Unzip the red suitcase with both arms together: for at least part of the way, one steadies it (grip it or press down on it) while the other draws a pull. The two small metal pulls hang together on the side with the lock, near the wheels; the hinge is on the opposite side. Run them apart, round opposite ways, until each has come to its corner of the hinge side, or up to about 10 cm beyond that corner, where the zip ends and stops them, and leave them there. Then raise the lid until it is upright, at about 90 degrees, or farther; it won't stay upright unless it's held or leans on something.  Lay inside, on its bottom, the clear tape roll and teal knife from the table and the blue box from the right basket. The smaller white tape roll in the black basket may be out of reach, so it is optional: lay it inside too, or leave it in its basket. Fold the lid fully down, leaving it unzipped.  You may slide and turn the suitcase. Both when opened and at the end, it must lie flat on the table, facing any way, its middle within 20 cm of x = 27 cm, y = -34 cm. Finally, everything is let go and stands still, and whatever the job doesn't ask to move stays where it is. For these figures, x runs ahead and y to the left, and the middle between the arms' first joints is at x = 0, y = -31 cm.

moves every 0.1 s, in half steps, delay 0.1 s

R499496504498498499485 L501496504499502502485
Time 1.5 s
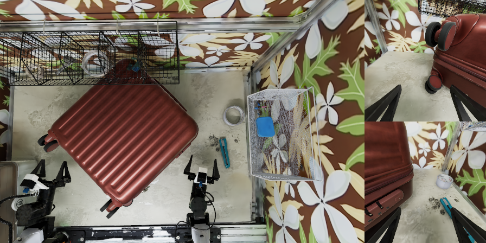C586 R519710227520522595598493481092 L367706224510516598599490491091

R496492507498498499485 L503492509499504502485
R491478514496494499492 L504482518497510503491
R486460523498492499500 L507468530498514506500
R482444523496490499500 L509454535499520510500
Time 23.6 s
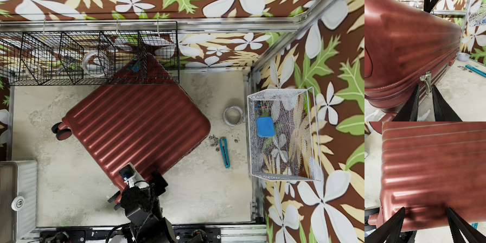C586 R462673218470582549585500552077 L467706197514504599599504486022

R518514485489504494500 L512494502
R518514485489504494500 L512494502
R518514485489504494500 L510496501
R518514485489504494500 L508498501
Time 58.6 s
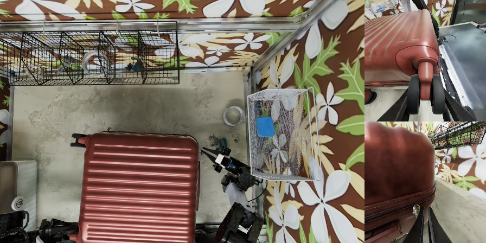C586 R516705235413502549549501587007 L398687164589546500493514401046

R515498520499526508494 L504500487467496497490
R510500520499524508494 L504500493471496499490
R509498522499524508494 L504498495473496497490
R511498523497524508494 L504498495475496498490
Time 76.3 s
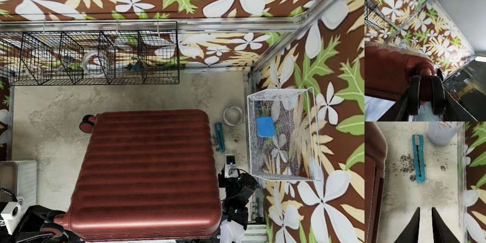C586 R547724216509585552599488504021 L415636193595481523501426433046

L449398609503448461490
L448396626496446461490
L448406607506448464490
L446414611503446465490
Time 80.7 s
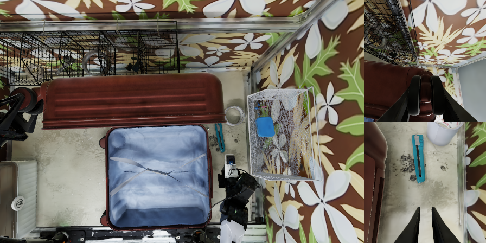C586 R547724216509585552599488504021 L412612270570503572500400504046

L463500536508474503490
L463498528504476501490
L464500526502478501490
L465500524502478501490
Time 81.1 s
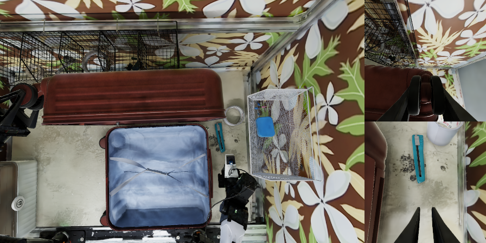C586 R547724216509585552599488504021 L412613272568501573500400502046

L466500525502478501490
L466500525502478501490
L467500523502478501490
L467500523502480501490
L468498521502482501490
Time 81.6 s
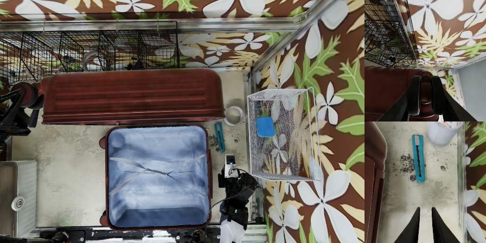C586 R547724216509585552599488504021 L412613273567501574500400501046

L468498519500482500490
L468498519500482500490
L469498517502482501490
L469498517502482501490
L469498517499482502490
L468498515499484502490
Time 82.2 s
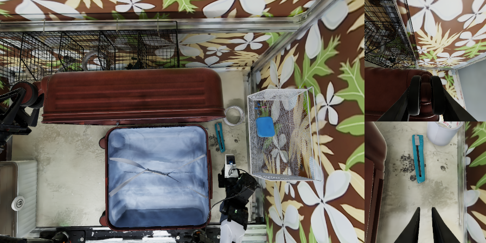C586 R547724216509585552599488504021 L412613273567500575500400501046

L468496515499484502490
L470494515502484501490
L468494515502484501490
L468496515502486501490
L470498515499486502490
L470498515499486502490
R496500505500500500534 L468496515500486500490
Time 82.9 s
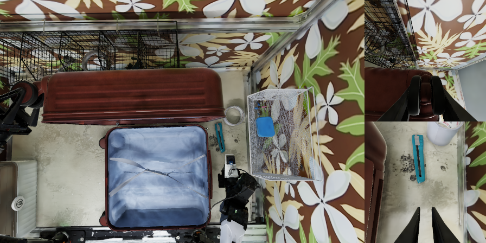C586 R547724216509585552599488504021 L412613273566501575500400501046

R492500510501500498534 L470496515502486501490
R485498520501498496517 L470498515502486501490
R484498530500498494500 L470498515502486501490
R485494546500498494500 L470498515502486501490
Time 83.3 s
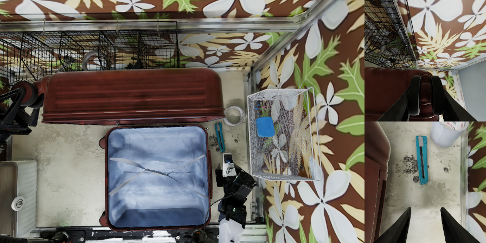C586 R544724218508585552599487506054 L412613273566501575500400501046

R490492556503498492500 L468498513499486502490
R494492563502498494500 L470498513499486502490
R497492565501498496500 L470498513499486502490
R501496568502498501500 L470494513502486501490
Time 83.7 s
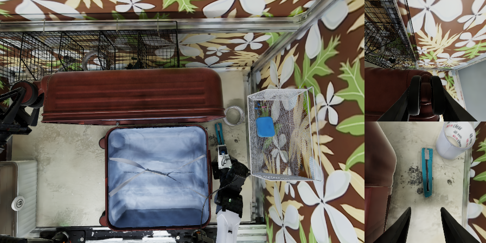C586 R541723227508585552598484511054 L412613274566501575500400501046

R499500567501496503500 L470494513502486501490
R498510563500496506500 L470494513502486501490
R497518560499494508500 L470496513500486500490
R495530547499496510500 L470498513499486502490
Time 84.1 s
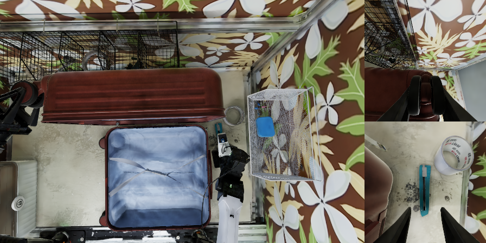C586 R542723239506584553598484514054 L412613274566501575500400501046

R493538534499498508500 L470498513499486502490
R492538525500498506500 L470496513502486501490
R492522518 L470494513502486501490
R496514520 L470496513502486501490
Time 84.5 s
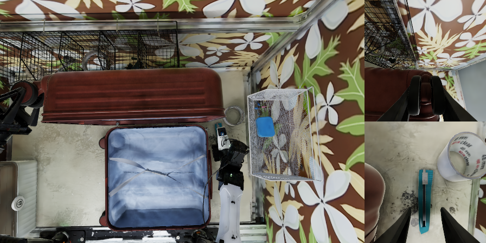C586 R542730243503586551598487516054 L412613274566501575500400501046

R497510520506500502500 L470498513499486502490
R497514520505500504500 L470498513499486502490
R496518518 L470496513500486500490
R497516516 L470494513502486501490
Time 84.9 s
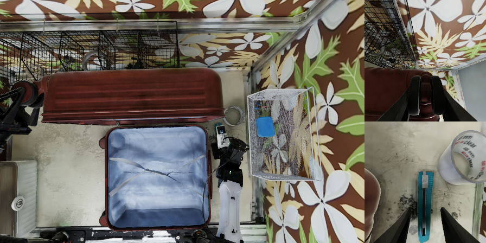C586 R542732245503586551598487516054 L412613274566501575500400501046

R496514518 L470494513502486501490
R496514518 L470496513502486501490
R496510513 L470498513499486502490
R494510506 L470498513499486502490
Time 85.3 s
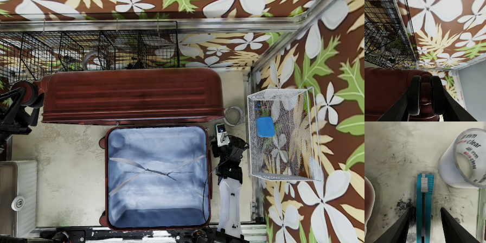C586 R542733247503585552598487516054 L412613274566501575500400501046

R493510502 L470498513500486500490
R494510500 L471494511502486501490
R494510500 L470496513502486501490
R494510500 L470498513499486502490
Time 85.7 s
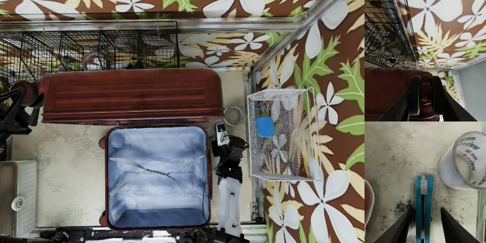C586 R542733248503585553598487516054 L412613274566501575500400501046

R494510498 L470498513499486502490
R495510496 L470498513500486500490
R496508494 L470494513502486501490
R496508494 L470496513502486501490
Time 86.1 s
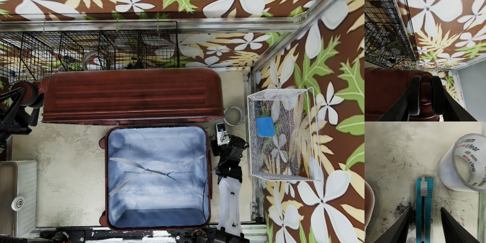C586 R542734248503584554598487515054 L412613274566501575500400501046

R496508494 L470498513499486502490
R497508495 L470498513499486502490
R498508493 L470496513500486500490
R498508493 L471494511502486501490
R498508493498500499495 L470494513502486501490
R498508493498500499495 L470496513502486501490
R498508493496500499490 L470498513499486502490
R502508494496500499490 L470498513499486502490
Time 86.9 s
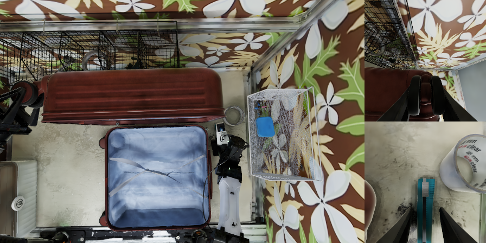C586 R541734249502584554598488516048 L412613274566501575500400501046

R504506493496502499490 L470496513500486500490
R506506494496502499490 L470494513502486501490
R506504494497502497490 L470494513502486501490
R506504494497502497490 L470496513502486501490
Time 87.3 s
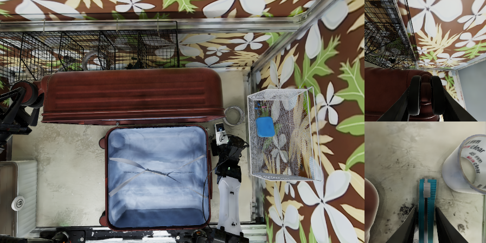C586 R540734249500584554598489517033 L412613274566501575500400501046

R508504494497502497490 L470498513499486502490
R506504494497502497495 L470498513499486502490
R506504494499502497495 L470498513500486500490
R505498491499502497495 L471494511502486501490
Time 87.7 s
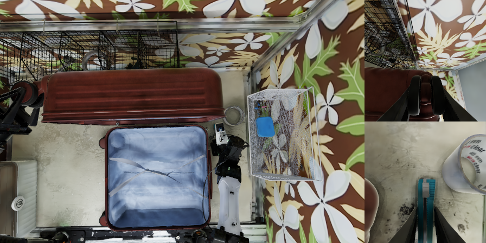C586 R540734249500584554598489517030 L412613274566501575500400501046

R506492489499502497505 L470496513502486501490
R504482482 L470498513500486500490
R502470475 L470498513499486502490
R501450466 L470498513499486502490
R500430462 L470498513502486501490
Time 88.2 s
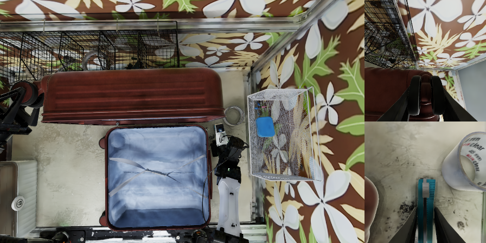C586 R540734247502585553598488516030 L412613274566501575500400501046

R493406470504500495500 L471494511502486501490
R488384485510500489500 L470496513502486501490
R482366498517500480500 L471498511499486502490
R478360503520500477500 L471498511499486502490
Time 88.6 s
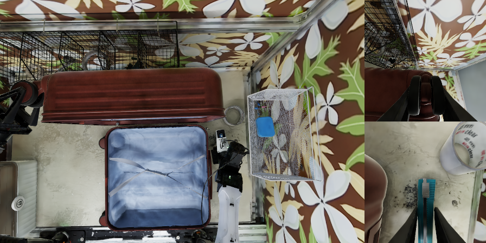C586 R541727239507588547598485514030 L412613274566501575500400501046

R474354502521500475500 L471498511499486502490
R479348499523502476500 L471494511502488501490
R481336487527500475500 L471494511502488501490
R480324477529498476500 L471494511502488501490
